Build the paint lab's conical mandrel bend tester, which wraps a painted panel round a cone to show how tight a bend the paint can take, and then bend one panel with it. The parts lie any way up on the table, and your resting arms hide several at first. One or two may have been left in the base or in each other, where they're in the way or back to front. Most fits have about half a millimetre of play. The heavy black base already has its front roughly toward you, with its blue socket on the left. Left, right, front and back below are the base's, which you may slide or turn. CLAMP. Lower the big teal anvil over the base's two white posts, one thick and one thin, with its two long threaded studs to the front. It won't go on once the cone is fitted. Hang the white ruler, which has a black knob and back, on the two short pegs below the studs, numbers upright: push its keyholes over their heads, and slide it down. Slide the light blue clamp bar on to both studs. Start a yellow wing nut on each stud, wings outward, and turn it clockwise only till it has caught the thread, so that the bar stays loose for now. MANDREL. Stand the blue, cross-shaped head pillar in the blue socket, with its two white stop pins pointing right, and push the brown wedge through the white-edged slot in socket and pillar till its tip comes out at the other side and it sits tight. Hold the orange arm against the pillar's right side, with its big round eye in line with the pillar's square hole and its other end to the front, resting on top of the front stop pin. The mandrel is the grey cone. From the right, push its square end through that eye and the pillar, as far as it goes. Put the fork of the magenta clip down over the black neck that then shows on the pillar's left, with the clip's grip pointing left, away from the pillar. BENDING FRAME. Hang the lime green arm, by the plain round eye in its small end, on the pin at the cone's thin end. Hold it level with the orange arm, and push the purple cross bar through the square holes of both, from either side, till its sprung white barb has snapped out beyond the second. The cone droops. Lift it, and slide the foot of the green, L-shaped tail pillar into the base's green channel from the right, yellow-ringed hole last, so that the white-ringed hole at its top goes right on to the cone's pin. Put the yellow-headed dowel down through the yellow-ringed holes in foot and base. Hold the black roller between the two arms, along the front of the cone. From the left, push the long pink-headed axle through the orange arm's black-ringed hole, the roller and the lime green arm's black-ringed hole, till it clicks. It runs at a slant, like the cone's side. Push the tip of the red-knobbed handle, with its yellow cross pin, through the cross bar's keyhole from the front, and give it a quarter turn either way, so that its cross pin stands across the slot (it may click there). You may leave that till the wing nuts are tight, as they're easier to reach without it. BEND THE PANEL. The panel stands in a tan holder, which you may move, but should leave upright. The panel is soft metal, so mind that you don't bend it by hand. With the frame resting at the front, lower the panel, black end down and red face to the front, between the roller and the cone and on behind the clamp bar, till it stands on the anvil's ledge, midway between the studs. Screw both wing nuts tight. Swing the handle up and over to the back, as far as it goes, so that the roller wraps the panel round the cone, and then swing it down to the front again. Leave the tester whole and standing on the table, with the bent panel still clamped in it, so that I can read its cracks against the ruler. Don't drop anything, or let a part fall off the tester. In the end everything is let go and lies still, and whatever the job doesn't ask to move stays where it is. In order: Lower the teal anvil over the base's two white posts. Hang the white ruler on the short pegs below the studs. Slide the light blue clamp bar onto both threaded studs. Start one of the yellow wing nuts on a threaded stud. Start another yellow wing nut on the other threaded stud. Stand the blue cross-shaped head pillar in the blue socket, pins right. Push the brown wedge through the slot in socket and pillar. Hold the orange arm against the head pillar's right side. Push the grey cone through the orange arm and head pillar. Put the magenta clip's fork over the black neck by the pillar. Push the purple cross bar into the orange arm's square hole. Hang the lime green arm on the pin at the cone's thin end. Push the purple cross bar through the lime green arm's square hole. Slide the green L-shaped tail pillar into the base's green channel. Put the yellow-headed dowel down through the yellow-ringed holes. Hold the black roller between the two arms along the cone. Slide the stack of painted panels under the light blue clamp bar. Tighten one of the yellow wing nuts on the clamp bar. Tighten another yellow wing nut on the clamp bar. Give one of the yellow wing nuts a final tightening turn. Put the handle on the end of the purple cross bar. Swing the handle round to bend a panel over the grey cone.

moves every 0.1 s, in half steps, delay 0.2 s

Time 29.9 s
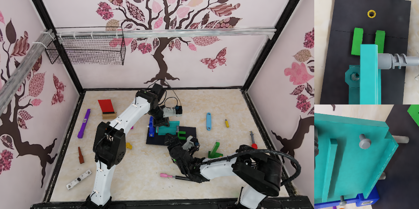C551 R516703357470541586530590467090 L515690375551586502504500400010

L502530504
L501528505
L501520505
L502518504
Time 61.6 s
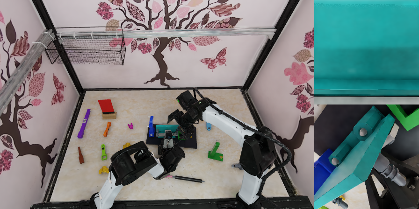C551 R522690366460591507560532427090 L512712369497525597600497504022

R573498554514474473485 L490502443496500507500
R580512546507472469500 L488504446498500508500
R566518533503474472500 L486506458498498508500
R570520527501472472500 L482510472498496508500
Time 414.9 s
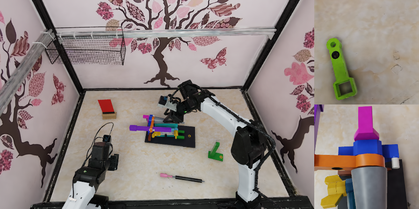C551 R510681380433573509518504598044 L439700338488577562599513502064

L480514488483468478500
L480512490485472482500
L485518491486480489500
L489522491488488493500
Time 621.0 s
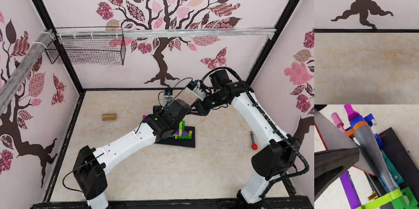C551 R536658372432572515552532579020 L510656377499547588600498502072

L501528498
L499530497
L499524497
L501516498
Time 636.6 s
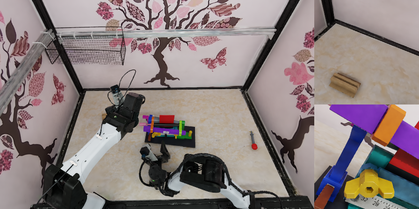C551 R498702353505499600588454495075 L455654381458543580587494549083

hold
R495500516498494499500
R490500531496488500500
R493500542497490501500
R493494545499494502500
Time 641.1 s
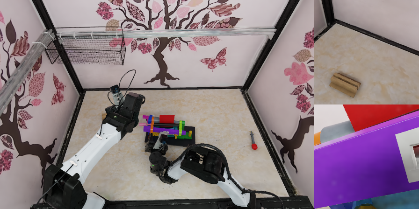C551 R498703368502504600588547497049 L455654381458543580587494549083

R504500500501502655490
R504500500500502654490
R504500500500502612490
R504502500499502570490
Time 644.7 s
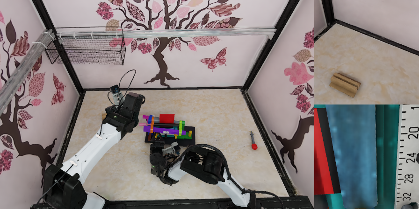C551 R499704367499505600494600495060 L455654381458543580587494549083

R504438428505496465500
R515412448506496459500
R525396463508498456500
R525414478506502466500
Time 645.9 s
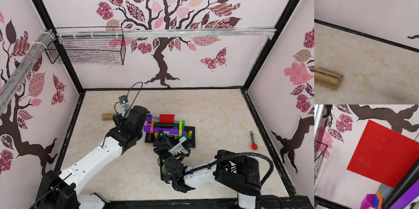C551 R507675353493498600542591504047 L466661374472537588594491534078

R527422528514492466500 L571498464531518500492
R533424527514494469500 L569504464529516499492
R536426522514496469500 L567506466524514498492
R535426519515496472500 L567512466523512497492
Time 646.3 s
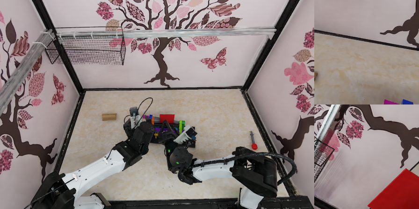C551 R513664360491494599555583510047 L477666367485528595598490519066

R526440511512496477500 L554508477520508498492
R531438510512498484500 L552520476517504499492
R539436510512502488500 L554524472517504499492
R551428512512504491500 L564528464519504500493
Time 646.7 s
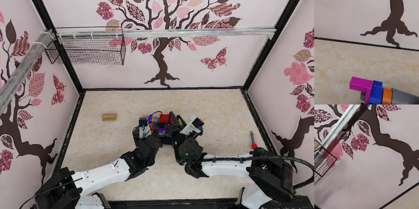C551 R519655364490490599566574514047 L487670361493520598599489510055

R550434510511506497500 L573528465519504500500
R542446507511506502500 L575520469520502498500
R534460506507504504500 L572512474522500495500
R520472503505502503500 L568518476519498495500
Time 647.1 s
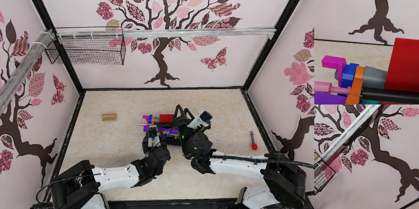C551 R527646366494485599570570514047 L498677356497513599600491504047

R513474498504500505500 L569524479516498496500
R504478493506498506500 L573528481514500497500
R501478494506498506500 L560514485512500496500
R503478495506496506500 L557520488509500496500
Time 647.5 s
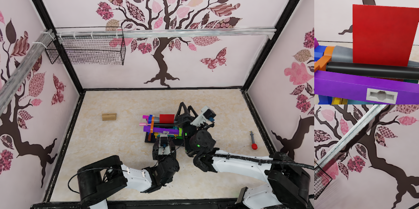C551 R530645368497485599571569513047 L508685352498507600600494502047

R503478495505496508500 L557530488509500496500
R503480495505498508500 L561544488508500498500
R503484495503498507500 L553544486506502501500
R501490498 L542534493
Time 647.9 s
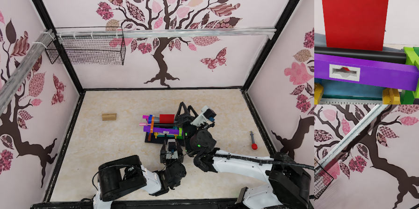C551 R530644367496484599571569514047 L516691350499503600600494501047

R501492498 L534524498505500496500
R500494500 L532524501505500496500
L529526499
L520520503
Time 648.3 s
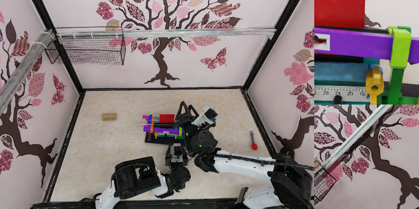C551 R531642367495483598570570515047 L521697349499501600600495501047

L512510507
L507506511
L509508512
L508510517
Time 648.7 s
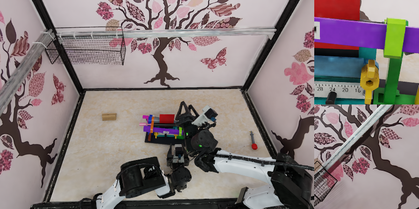C551 R531642367495483598569571515047 L523699350498501600600494502047

L508510514
L511512509
L514512504
L515512502
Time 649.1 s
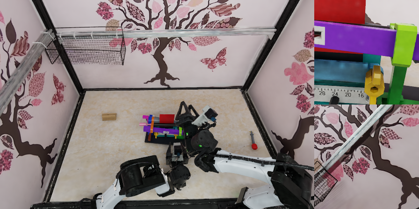C551 R531642367495483598569571515047 L521698352497500600600493503047

L514512504
L514512504
L511510502
L506504501
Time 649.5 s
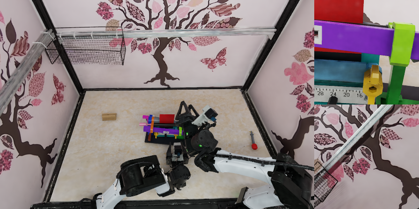C551 R531642367495483598569571515047 L522699352498500600600493502047

L504500500
hold
hold
hold
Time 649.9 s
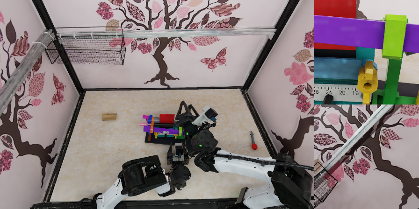C551 R531642367495483598569571515047 L523700352499500600600494501047

hold
L507502516499504509500
L513502532501510517500
L511502544501508514500
L505504545500504512500
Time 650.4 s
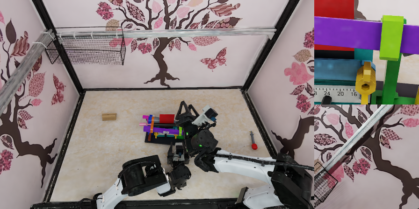C551 R531642367495483598569571515047 L524700353500500600600496500047

L504500528499502506500
L505500522
L504502521500502504500
L503502518
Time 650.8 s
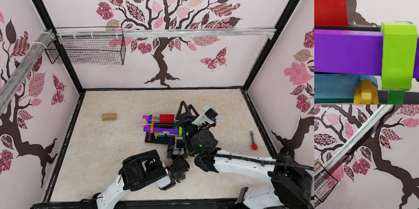C551 R531642367495483598569571515047 L524700360501500600600500499047

L500504519499500502500
L500502516
L501500517500500500500
L501502517
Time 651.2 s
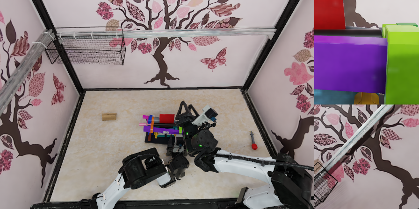C551 R531642367495483598569571515047 L524700363501500600600501499047

L501504517499498502500
L500504512
L500502507
L501504503
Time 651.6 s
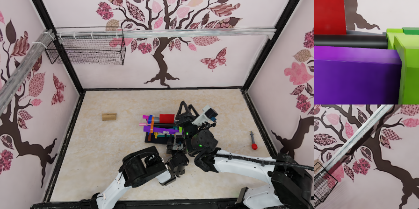C551 R531642367495483598569571515047 L523700366500499600600500500047

L502504501
L502504501
hold
hold
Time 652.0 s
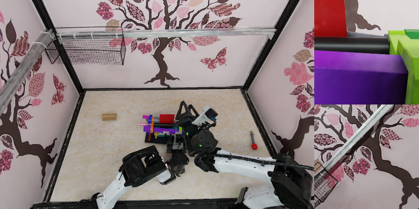C551 R531642367495483598569571515047 L523700367499499600600500501047

hold
L502500501500500500460
L500500500500500500460
L500498500500500500473
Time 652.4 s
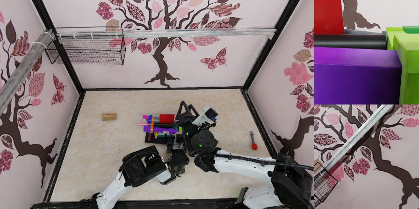C551 R531642367495483598569571515047 L524700367500500600600501500037

L500500500500500500481
L500498500500500500481
L500498500500500500481
hold
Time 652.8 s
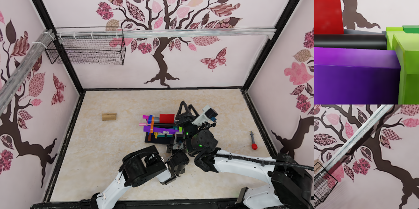C551 R531642367495483598569571515047 L524700367500500600600501500020

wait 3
L500498500500500512490
L500498500502500524490
L500498500500500538490
L500498500501500545490
L500498500502500574490
L500498500501500602490
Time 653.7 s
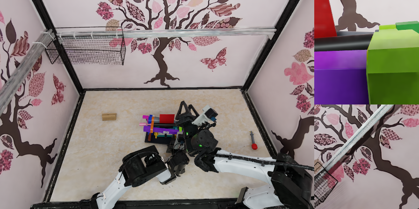C551 R531642367495483598569571515047 L524700367500500600600510500020

L500498500502500620490
L500498500502500630490
L500498500501500637490
L500498500502500639490
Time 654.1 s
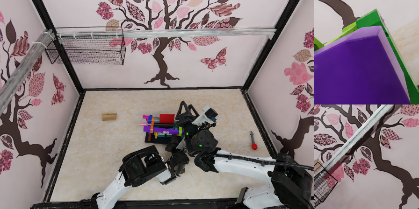C551 R531642367495483598569571515047 L525701367500499600587548500020

L500498500502500639490
L500500500502500639490
L500500500501500641490
L502500501501500641490
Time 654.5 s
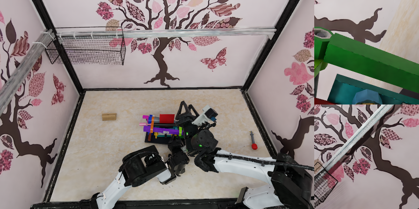C551 R531642367495483598569571515047 L525702367502499600531595500020

L502500501501500602490
L500500500501500564490
L500500500500500531490
L500500500501500514490
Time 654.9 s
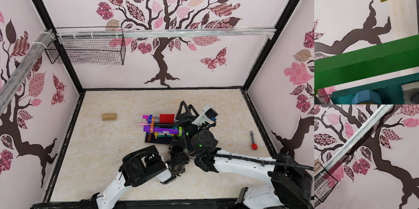C551 R531642367495483598569571515047 L526703367502500600472596501020

hold
L500500500500500500490
L500500500500500493490
L500500500500500493514
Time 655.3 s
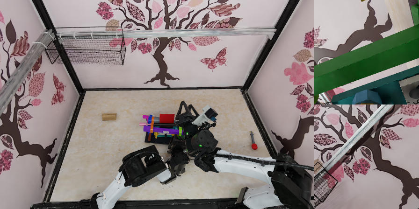C551 R531642367495483598569571515047 L526703367502500600462593501020

L500500500500500493512
L500500500500500493511
L500498500500500493500
L500498500500500493500
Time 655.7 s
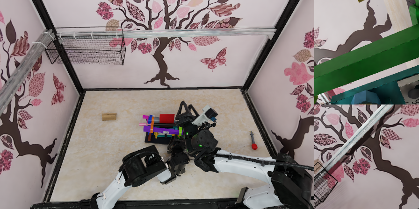C551 R531642367495483598569571515047 L526703367502500600462592501031

hold
hold
hold
hold
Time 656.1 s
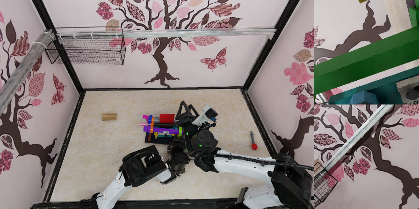C551 R531642367495483598569571515047 L526704367502501600464593500031

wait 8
L502496489
L503496480
L502496466
L499496460
L499496455
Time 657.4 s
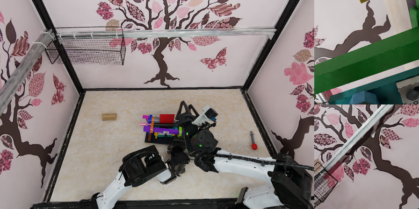C551 R531642367495483598569571515047 L526704367502501600465594500031

L495494466
L493492473
L490490475
L492490471
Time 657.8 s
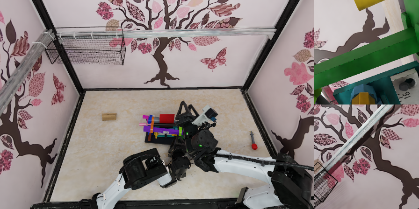C551 R531642367495483598569571515047 L527704362504501600463593500031

L494490468
L494490468503500495500
L492490471503500495500
L492490479502498450500
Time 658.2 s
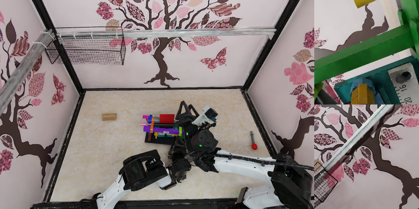C551 R531642367495483598569571515047 L526704360503501600463593500031

L493488484501498407500
L494488487500498369500
L494490487500498350500
L494490487498498342500
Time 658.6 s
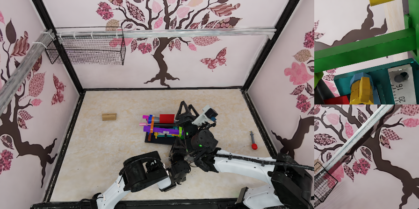C551 R531642367495483598569571515047 L526704358503501600484599500031

L494492487498498337500
L494494487497498336500
L494494487497498336500
L494494487497498336500
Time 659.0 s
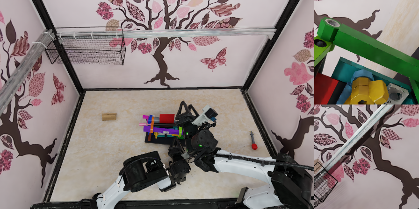C551 R531642367495483598569571515047 L526702358502499600555584499031

L494496487497498336500
L494500487497498339500
L494500487496498341500
L494500487496498341500
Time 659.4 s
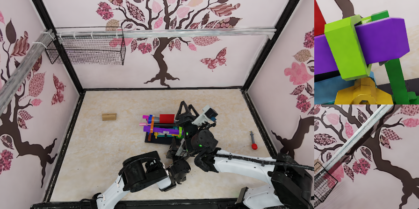C551 R531642367495483598569571515047 L525700358500500600598519500031

L494502487496500341500
L496500488496500341500
L496500488498500342500
L496502488499500387500
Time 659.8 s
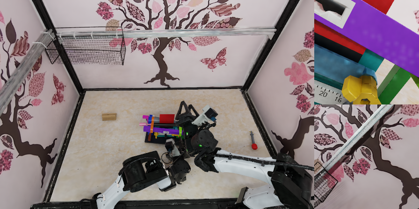C551 R531642367495483598569571515047 L523701358500501600583444501031

L496502488499500432500
L496504488498500468500
L496506488498500487500
L496508488
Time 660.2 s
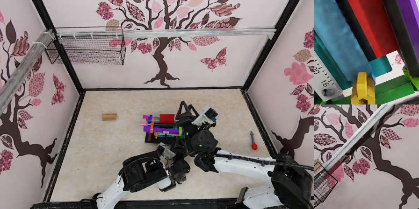C551 R531642367495483598569571515047 L522701358500501600540409501031

L496508488
L495506490
L495504492
L497500498
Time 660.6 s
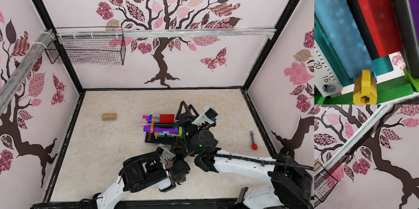C551 R531642367495483598569571515047 L522701358501502600536407501031

hold
hold
hold
L504500516500500504510
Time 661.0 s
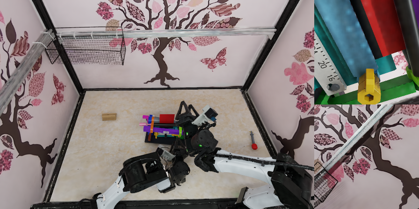C551 R531642367495483598569571515047 L522702357500502600536407502031

L506504532500502507510
L509506538500502507506
L510506537501502505500
L510508534
L509512531499502506500
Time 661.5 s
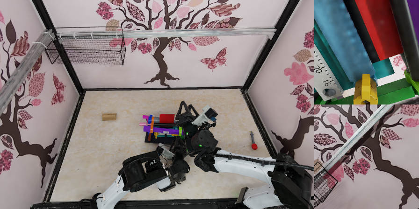C551 R531642367495483598569571515047 L522701359500501600537407501041

L507514530
L507516527
L506518525
L505516526
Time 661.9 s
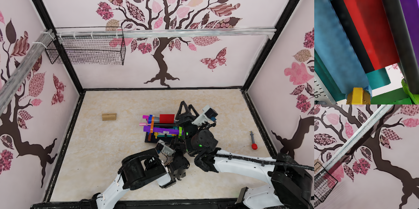C551 R531642367495483598569571515047 L522699362499501600537407501041

L504516528498500503500
L503516525
L505516522
L507520516
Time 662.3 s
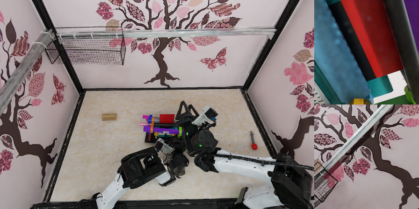C551 R531642367495483598569571515047 L521699365499501600537407501041

L508520514497502505500
L508518514
L508518514
L505518510
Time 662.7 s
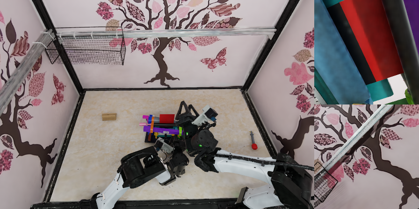C551 R531642367495483598569571515047 L521699365498501600537407502041

L501518505
L501512503
L502502501
hold
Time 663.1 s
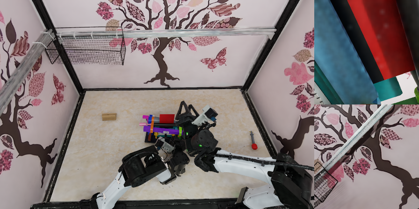C551 R531642367495483598569571515047 L522701367499502600539408502041

L500498500501500498460
L498498499501500498460
L498498499501500498480
L498498499501500498481
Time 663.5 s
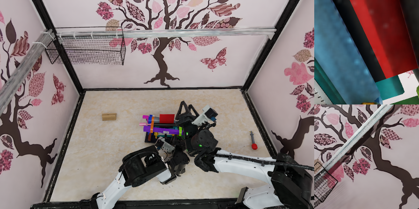C551 R531642367495483598569571515047 L522702367499502600540408502021

L498498499501500498481
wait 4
L498498499503500511490
L498498499502500524490
L497498501502500539490
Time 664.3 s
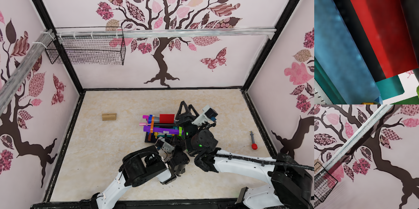C551 R531642367495483598569571515047 L522702367499502600540408502020

L499498502501500548490
L499498502502500574490
L499498502502500597490
L499498502501500613490
